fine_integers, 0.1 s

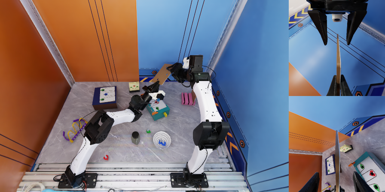R 509 -222 356, 74 50 -45, -6 -62 -78, 55. L 472 -144 295, 67 -61 43, -6 -62 -78, 5. Camera -134 -58 879, 65 0 -76, 0 -100 0
50886,-22176,35621,-21114,5090,-9043,5516,47175,-14432,29528,-9729,12106,-24258,500

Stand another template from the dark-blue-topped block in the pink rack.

50872,-22257,35498,-21114,5157,-9074,4736,47175,-14432,29528,-9740,12120,-24248,0
